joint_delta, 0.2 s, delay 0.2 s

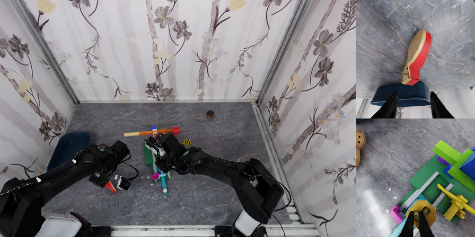R joints 48 94 60 -15 -5 -8, 283 23 121, 37 54 -76, 83 -55 2, 5. L joints -30 79 51 -66 -23 79, 210 262 100, 15 38 -91, -93 37 0, 42. Camera -128 -65 903, 64 0 -77, 0 -100 0

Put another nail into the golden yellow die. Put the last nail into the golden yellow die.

R500504501497498501495 L500500500500500500501
